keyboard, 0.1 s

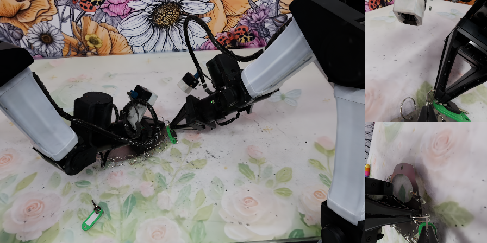R -30 481 470, -82 57 7, 54 73 41, 1. L -69 478 466, 73 35 58, 62 -2 -78, 2. Camera 512, -1 71 71, 100 2 0

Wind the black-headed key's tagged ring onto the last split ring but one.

R> f1 w1 x1 L> f1 x2
